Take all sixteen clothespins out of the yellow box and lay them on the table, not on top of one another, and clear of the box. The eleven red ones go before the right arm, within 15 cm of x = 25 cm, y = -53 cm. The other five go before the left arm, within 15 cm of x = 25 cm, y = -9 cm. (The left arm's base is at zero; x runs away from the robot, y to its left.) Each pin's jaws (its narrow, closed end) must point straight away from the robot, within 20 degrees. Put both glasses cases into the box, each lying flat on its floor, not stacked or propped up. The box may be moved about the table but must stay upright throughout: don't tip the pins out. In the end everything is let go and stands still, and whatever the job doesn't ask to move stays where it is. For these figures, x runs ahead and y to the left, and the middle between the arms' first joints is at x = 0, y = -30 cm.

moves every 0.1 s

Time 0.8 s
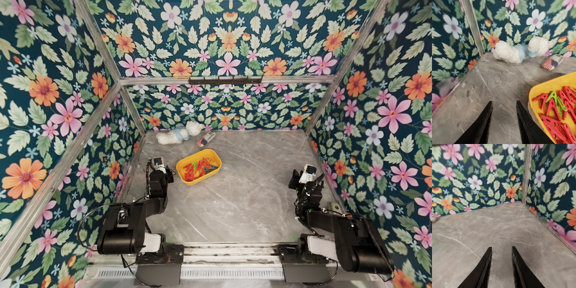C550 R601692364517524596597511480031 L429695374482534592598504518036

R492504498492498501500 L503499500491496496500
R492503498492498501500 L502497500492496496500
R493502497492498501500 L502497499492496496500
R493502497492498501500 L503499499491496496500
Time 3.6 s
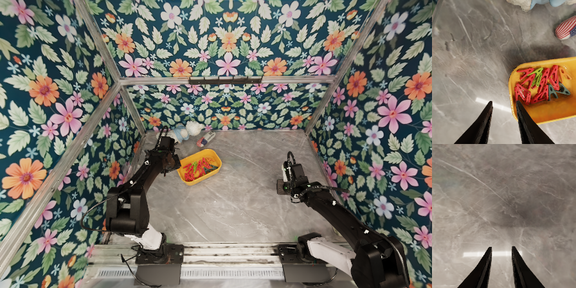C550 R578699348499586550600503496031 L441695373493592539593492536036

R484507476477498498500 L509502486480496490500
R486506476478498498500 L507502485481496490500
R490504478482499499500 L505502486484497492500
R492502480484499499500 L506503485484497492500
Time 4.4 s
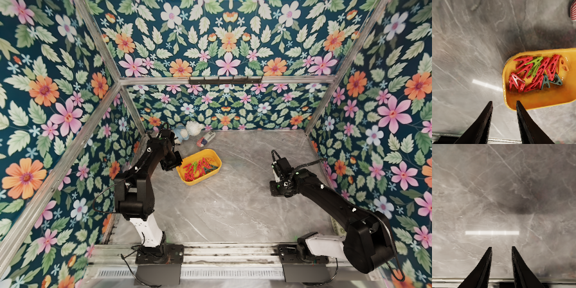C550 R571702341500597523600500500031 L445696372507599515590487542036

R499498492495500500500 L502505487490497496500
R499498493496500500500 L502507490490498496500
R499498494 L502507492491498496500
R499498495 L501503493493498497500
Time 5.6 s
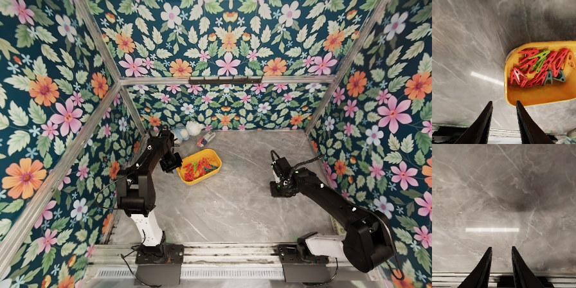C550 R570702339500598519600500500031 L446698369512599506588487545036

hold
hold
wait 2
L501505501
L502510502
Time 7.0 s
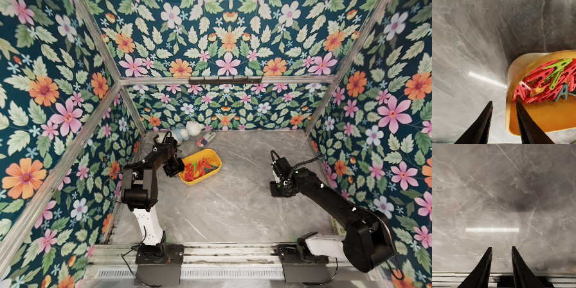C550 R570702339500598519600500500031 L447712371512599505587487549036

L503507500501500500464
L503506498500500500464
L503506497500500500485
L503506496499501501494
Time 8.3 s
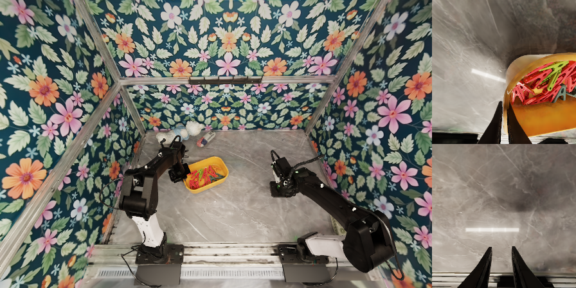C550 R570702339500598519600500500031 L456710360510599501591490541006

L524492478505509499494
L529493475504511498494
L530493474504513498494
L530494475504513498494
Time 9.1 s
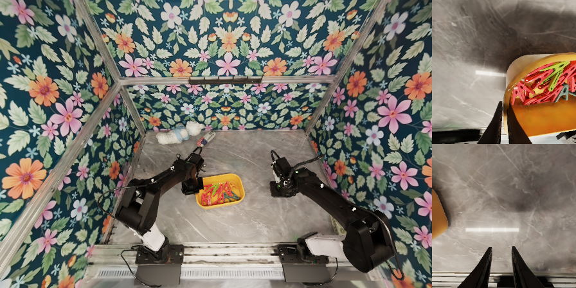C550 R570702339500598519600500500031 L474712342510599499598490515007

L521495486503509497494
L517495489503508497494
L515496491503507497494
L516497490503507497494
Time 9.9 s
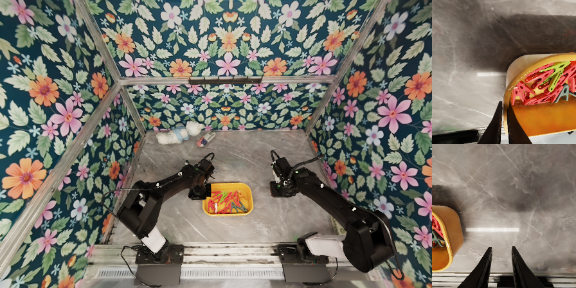C550 R570702339500598519600500500031 L482712336511599498599489501007

L505502496502503498494
L504504496502502498494
L504505496501502498494
L504505496
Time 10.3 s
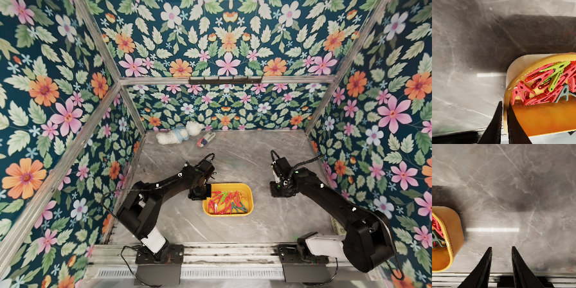C550 R570702339500598519600500500031 L482713336511599499599489501007

L503504495
L503505495500502498520
L503505495500502498520
L503504496500502499515
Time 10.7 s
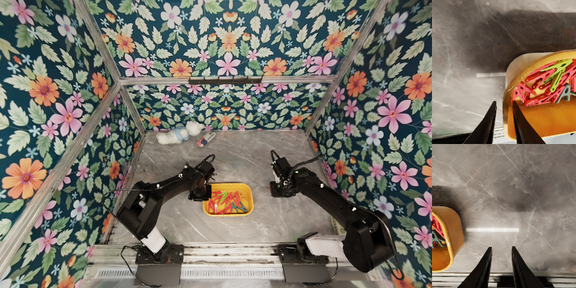C550 R570702339500598519600500500031 L483714335512599499599488500025

L502500499
L502498501
L500498501
L500498501
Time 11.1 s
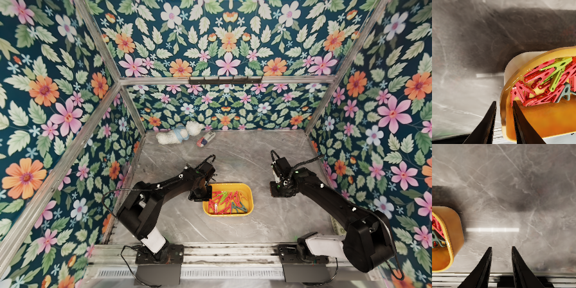C550 R570702339500598519600500500031 L483714335512599499599487499025

L500498500
L500498500
L500498500
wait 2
L500498501
L500498501
L500498501
L500498501
L500498501
L501498502
L501498502
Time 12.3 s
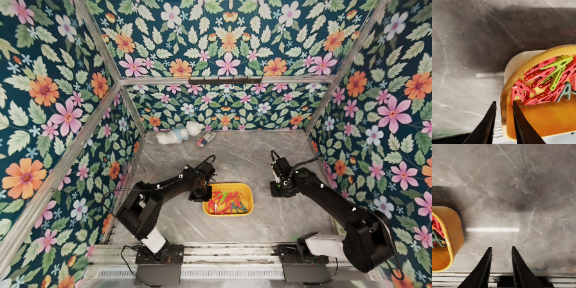C550 R570702339500598519600500500031 L483714334512599499599488499025

L501499502
hold
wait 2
L500492500
L500484500
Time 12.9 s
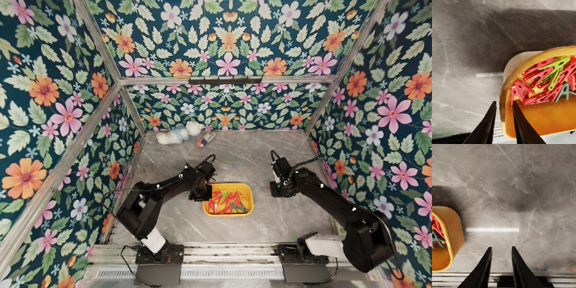C550 R570702339500598519600500500031 L484713335513599499599487499025

L504473498
L507466495501500501500
L515475487503500503500
L523486481504499504500
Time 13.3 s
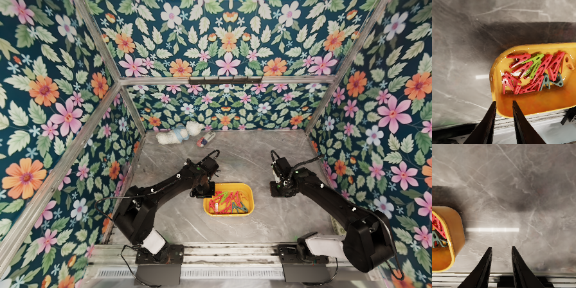C550 R570702339500598519600500500031 L489703334514599503599486495025

L526498478504497506500
L526502481505494507500
L528502486508493507500
L528504488508492508500
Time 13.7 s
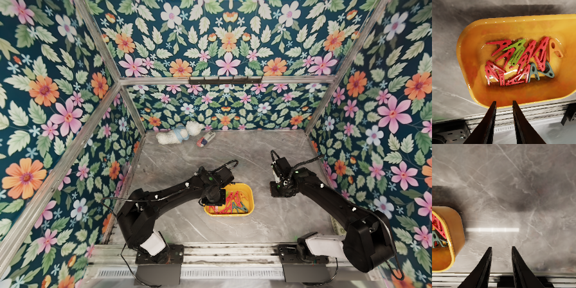C550 R570702339500598519600500500031 L500701325511599508599490492025

L518506494506492507500
L514506496506492506500
L511506497505493506500
L512506497505494506500
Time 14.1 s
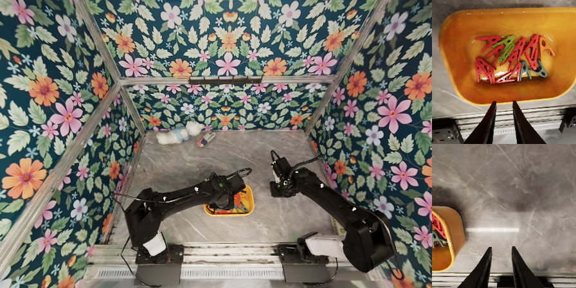C550 R570702339500598519600500500031 L507701322507599514600494495025

L513506495505496506500
L507507497504495505500
L504507499504495505500
L503507500503496505500
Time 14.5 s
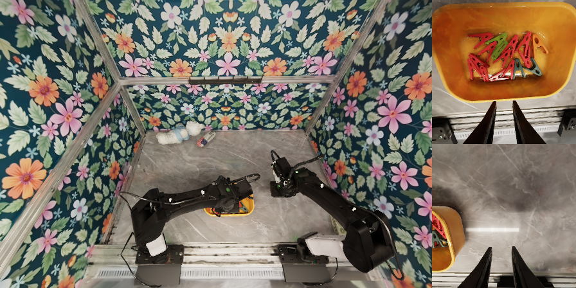C550 R570702339500598519600500500031 L510701320506598517600495496025

L504507500503497505500
L505507499503497505500
L504507499503497505500
L502507499503497505500
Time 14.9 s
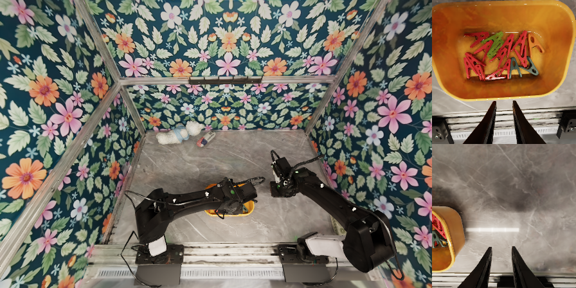C550 R570702339500598519600500500031 L513701319504598519600497496025

L499507501502497504500
L497507502501497504500
L496507503501498504500
L497507503501498504500
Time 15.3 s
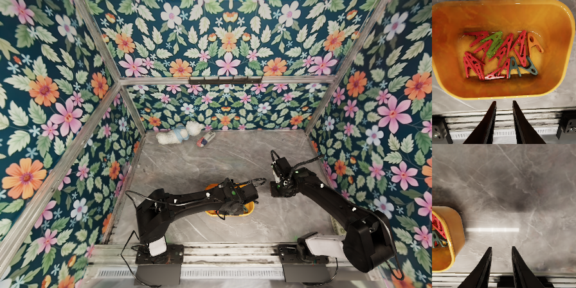C550 R570702339500598519600500500031 L514701319503598519600497497025

L497508503501498504500
L497507502501498503500
L498504502
L498501501
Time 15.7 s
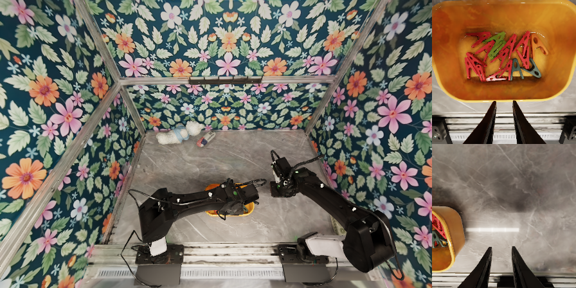C550 R570702339500598519600500500031 L513702319501598520600500498025

hold
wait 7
L498501503501505500500
L497501507502509500500
L495501513504516500500
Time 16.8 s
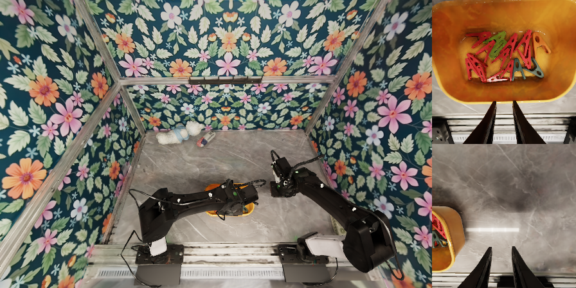C550 R570702339500598519600500500031 L512704319500598520600502494025

L495498519506521498500
L495494524507525496500
L498490526508527494500
L501489526509529493500
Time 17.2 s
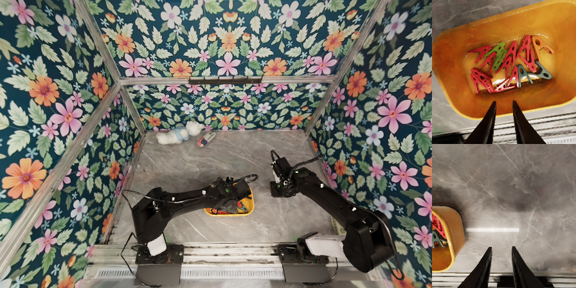C550 R570702339500598519600500500031 L508705325504597524597502474025

L502491525508530493500
L503492524508531493500
L504492523507531492500
L505493522506531491500
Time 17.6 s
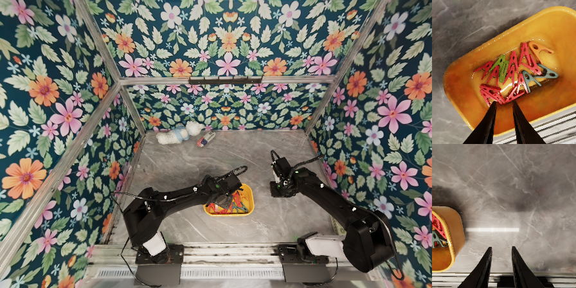C550 R570702339500598519600500500031 L505705332512596526587502451025

L506495522506532491500
L508502516503525494500
L511507509501519496500
L512510505499513497500
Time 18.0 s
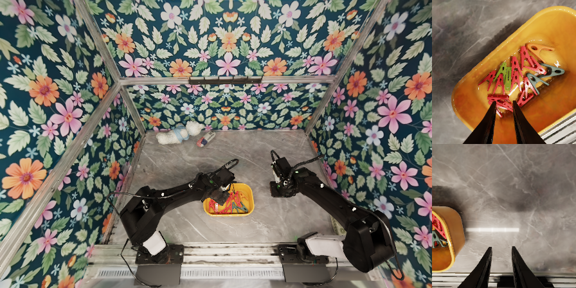C550 R570702339500598519600500500031 L503706337519595525577501436025

L510514503498509499500
L508512503498507499500
L508506504499505497500
L508504504499504497500
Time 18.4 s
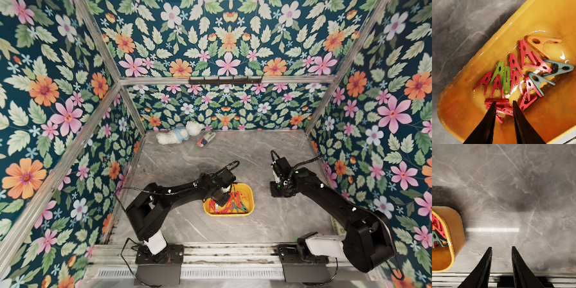C550 R570702339500598519600500500031 L504712336517596520573502431025

L508504504499503497500
L508506504499502498500
L508506504499502498500
L509503505499502497500
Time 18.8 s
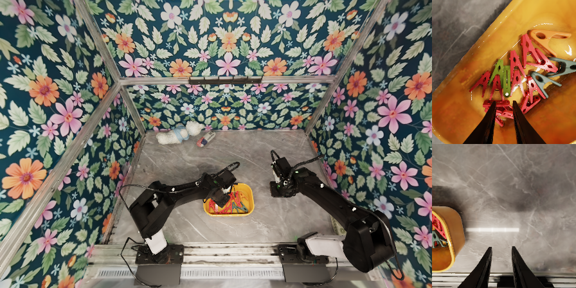C550 R570702339500598519600500500031 L504715336515597518572502431025

L509500505500502496500
L510497506501502495500
L510495506501502495500
L510495506501502495500
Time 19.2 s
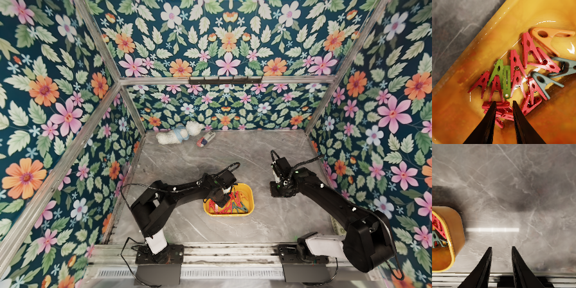C550 R570702339500598519600500500031 L504716336514597518572502431025

L509495505501502495500
L509495505501502495500
L508495505501501496500
L506496504501501497500
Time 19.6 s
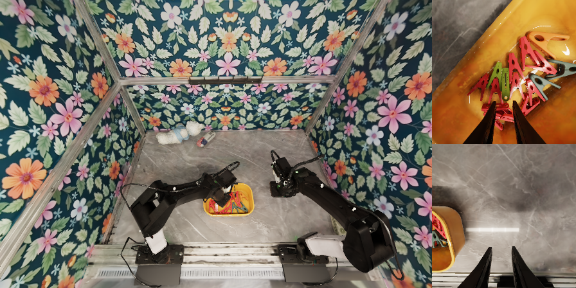C550 R570702339500598519600500500031 L505715337517597518572500430025

L505496503
L503498502
hold
hold
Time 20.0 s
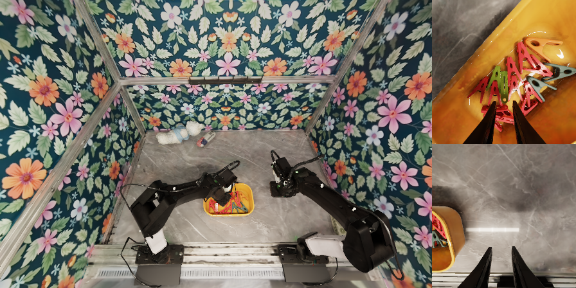C550 R570702339500598519600500500031 L506714337519597518571499430025

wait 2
L500503501499498501500
L501506501498496502500
L501511500497496503500
L499515499497496504500
L497515497496497504500
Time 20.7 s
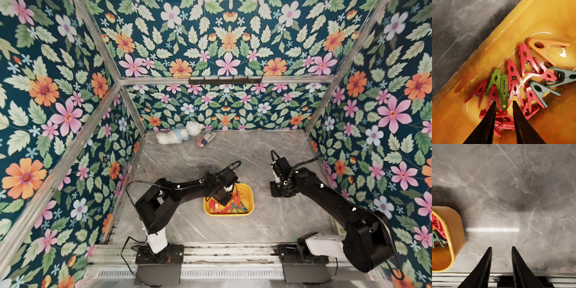C550 R570702339500598519600500500031 L507717338516597516572499431025

L497514497497498504500
L499508498498498502500
L499505498
L499502498499498501482
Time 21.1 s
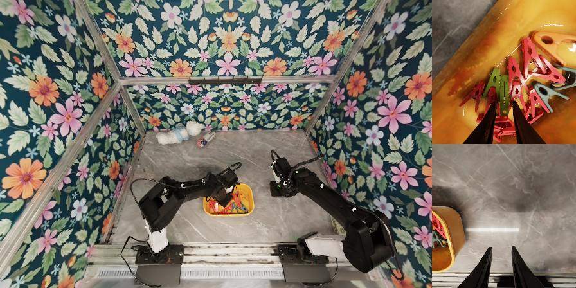C550 R570702339500598519600500500031 L506720338514598515572500431020

L499502499499498501482
L499502499499498501492
L498502498
L498495498501498500500
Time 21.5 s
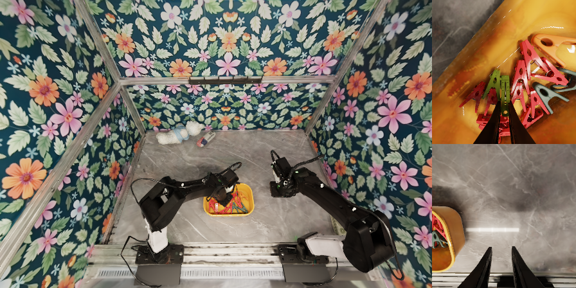C550 R570702339500598519600500500031 L507720338514598515573499432011

L498488498502499498500
L499474498505500494504
L499461499508500491500
L499451498510500489500
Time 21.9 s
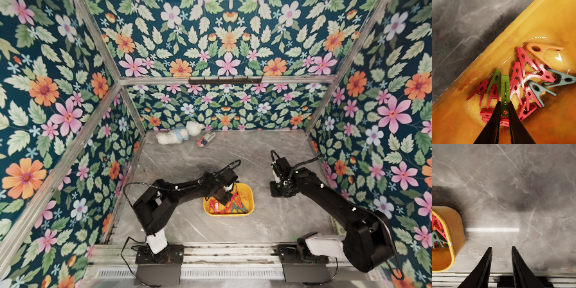C550 R570702339500598519600500500031 L508712339520596520573498432011

L498451498510500489500
L496463496507500492500
L494475495505500494500
L494489495502500498500
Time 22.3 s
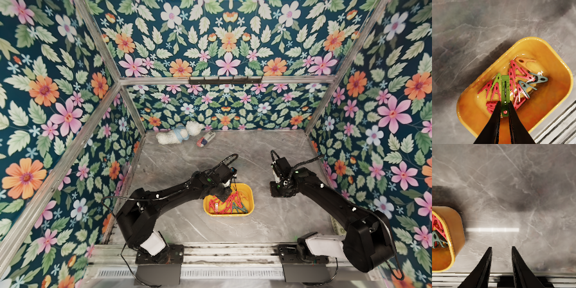C550 R570702339500598519600500500031 L508700339530591528573497432011

L494497495
L495500495
L496500496
L496500496
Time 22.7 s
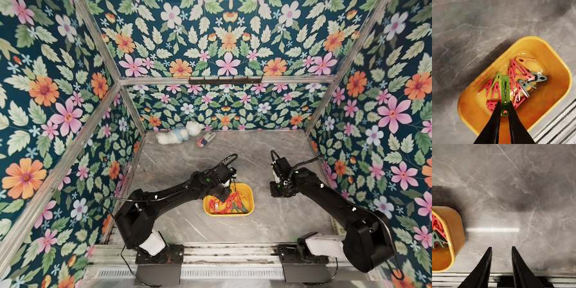C550 R570702339500598519600500500031 L508699339530591528573497432011

L496500496
L497499497
L498498498
L499498500
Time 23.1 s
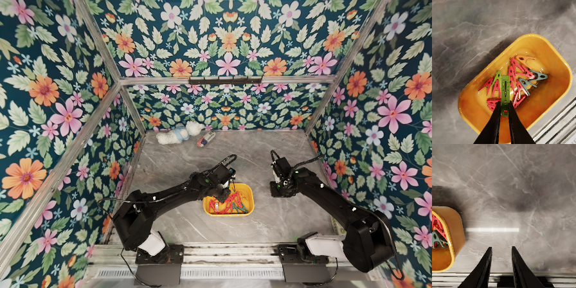C550 R570702339500598519600500500031 L507699338530591528573497432011

hold
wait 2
L496495501500498500500
L491490502500496500500
L477490504500490500500
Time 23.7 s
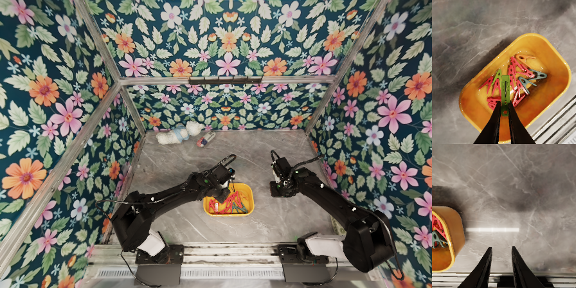C550 R570702339500598519600500500031 L506699338530591528574496432011

L464492507499485500500
L464496507499485501500
L462502506498485502500
L461504505497484502500
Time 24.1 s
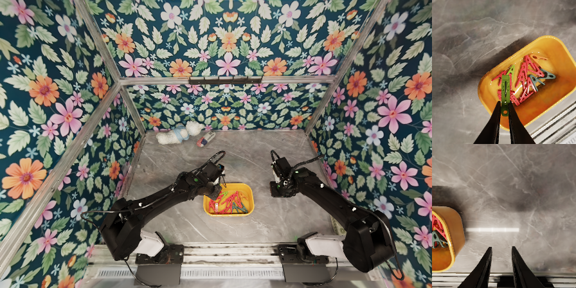C550 R570702339500598519600500500031 L495696340526591532583495445011

L460505505497484502500
L458504506497483502500
L458503506497482502500
L463504505497484502500
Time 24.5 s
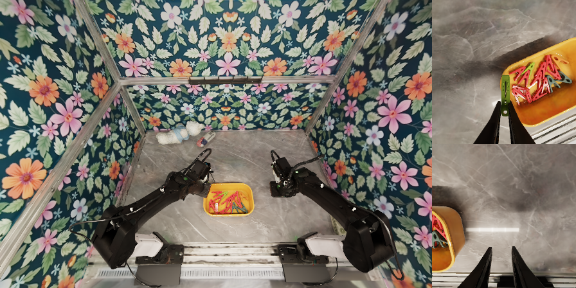C550 R570702339500598519600500500031 L482697343519592535592495462011

L461507505497484502500
L460511504497483501500
L466511503497485501500
L468515504498485501500
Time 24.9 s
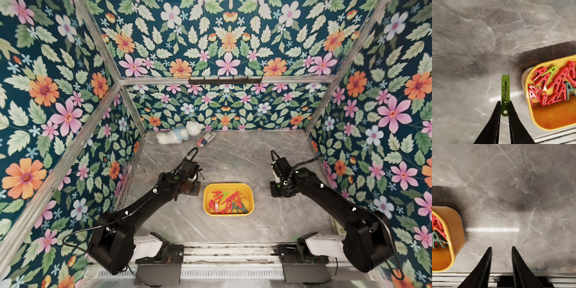C550 R570702339500598519600500500031 L470700344513593535597495478011

L469519506498485500500
L469521506499485500500
L472523507498486500500
L479522508498488501500
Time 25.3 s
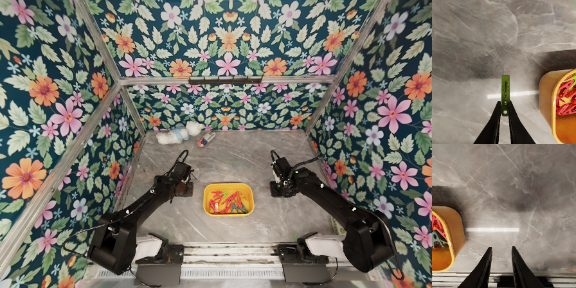C550 R570702339500598519600500500031 L460706344507594533600495494011

L482522509497489501500
L487519507497492501500
L492518505496495502500
L496517503495498502500
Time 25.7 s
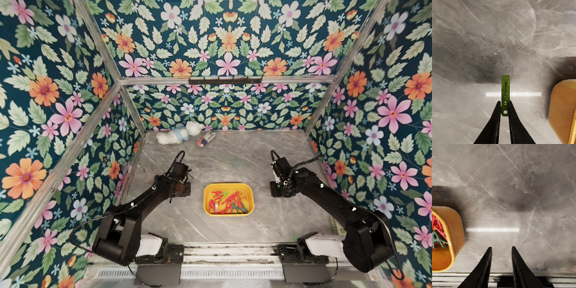C550 R570702339500598519600500500031 L456711346504595531600496501011

L497518502494499503500
L497515502494499502500
L498511503496499502500
L498509504496499502500
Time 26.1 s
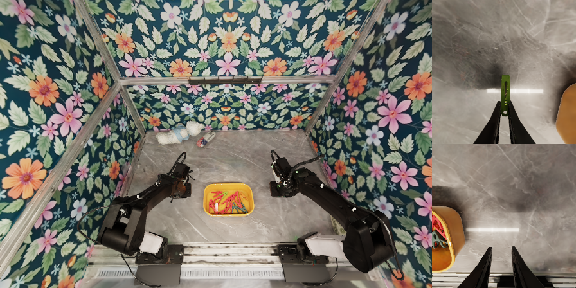C550 R570702339500598519600500500031 L456717345502597524600498502011

L499508505496499502500
L499508505496499502500
L500505506497499502500
L500502506
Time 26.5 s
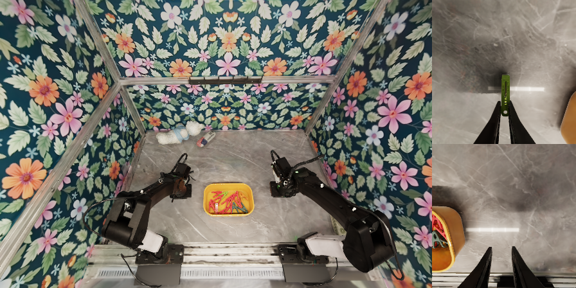C550 R570702339500598519600500500031 L455719344500598520600499502011

L500500506
L499500506500499501516
L499500505500499501516
L499500504500499501511
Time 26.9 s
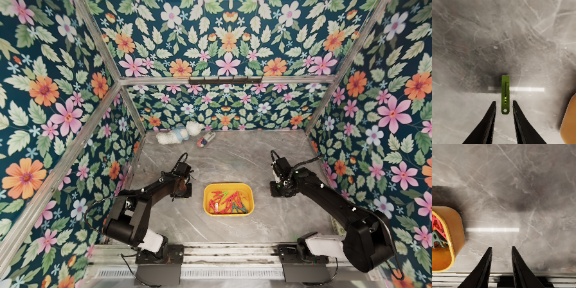C550 R570702339500598519600500500031 L456719345500598520600500502026

L499500502
hold
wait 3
L500493500503501499500
L500486500506501498500
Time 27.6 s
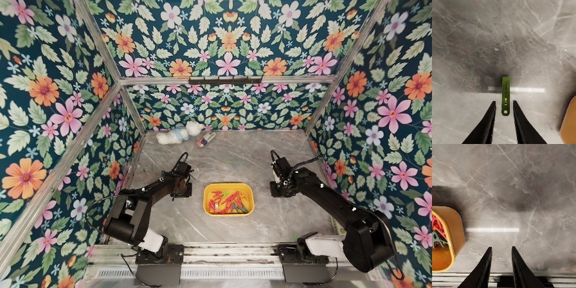C550 R570702339500598519600500500031 L455719346499598521600500503026

L501474500510501496500
L501467499514502495500
L509471493510510497500
L517480488506518499500
